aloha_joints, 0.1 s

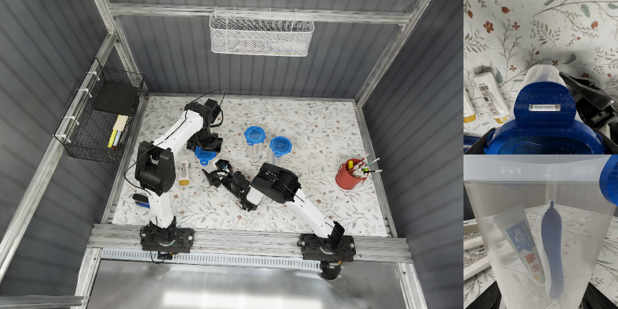R joints 60 145 61 83 12 -1, 309 165 42, 67 74 -2, 75 -67 1, 71. L joints -22 107 92 -76 -1 -18, 325 177 139, 0 1 -100, -7 -100 -1, 88. Camera -190 39 1001, 50 3 -86, 5 -100 -1
[-0.379, 1.869, 1.614, -1.321, -0.011, -0.319, 0.92, 1.048, 2.531, 1.072, 1.441, 0.203, -0.013, 0.74]

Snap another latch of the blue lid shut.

[-0.379, 1.868, 1.612, -1.320, -0.011, -0.319, 0.54, 1.048, 2.531, 1.072, 1.441, 0.203, -0.014, 0.31]
